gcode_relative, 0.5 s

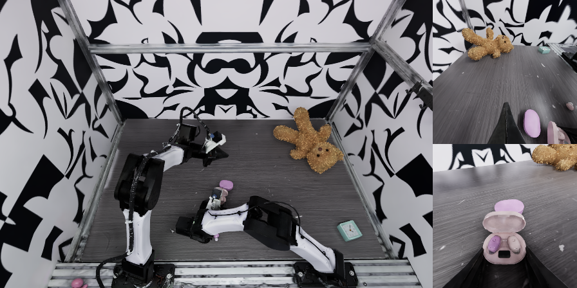R 263 54 12, 83 -30 -46, -34 -94 0, 58. L 413 23 135, 7 -93 -35, -100 -8 3, 0. Camera -115 73 879, 62 -1 -78, -1 -100 1

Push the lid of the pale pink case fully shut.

T1 G91 G1 X5.6 Y-1.1 Z54.8 A1.2 B1.2 C2.4 S51.5
